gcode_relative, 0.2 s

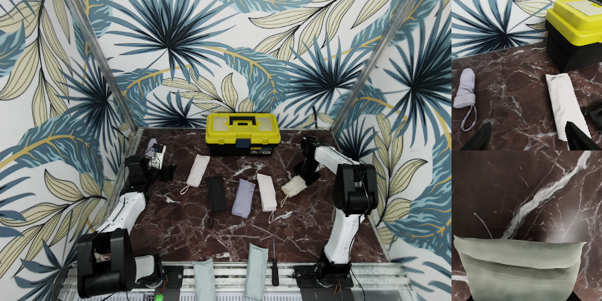R 389 -319 23, 3 -9 -100, -84 -54 2, 53. L 392 298 160, 84 -25 -49, -29 -96 -1, 78. Camera -110 61 881, 62 -1 -78, 0 -100 1

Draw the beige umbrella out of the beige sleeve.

T1 G91 G1 X-0.2 Y14.4 Z22.9 A0.4 B0.0 C0.5 S12.6
T2 G91 G1 X-25.0 Y-36.2 Z7.0 A-0.1 B-0.3 C-4.4 S78.2
